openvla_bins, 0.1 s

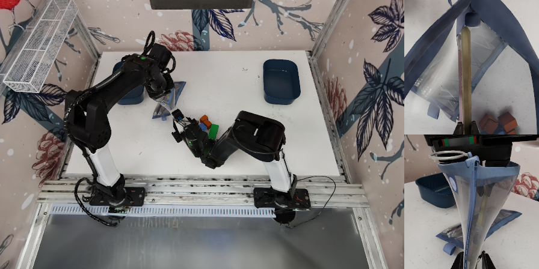R -103 -70 904, -52 -68 51, 83 -55 12, 15. L -147 -170 929, 11 15 98, 90 -42 -3, 6. Camera 882, -2 -47 -88

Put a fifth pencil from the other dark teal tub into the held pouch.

128 128 128 128 128 128 0 128 128 128 127 128 128 0
